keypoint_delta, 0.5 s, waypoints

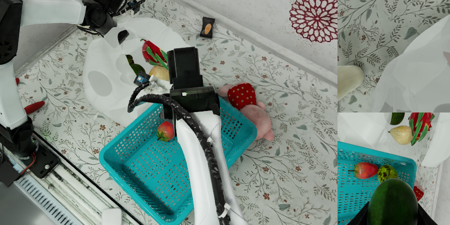R 32 602 357, -2 85 53, 49 -46 74, 57. L -168 729 688, 13 87 48, 68 27 -68, 3. Camera 795, 0 88 48, 100 0 0

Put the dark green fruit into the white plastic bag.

R411492565522460577554492483 L500500500496499503502502496
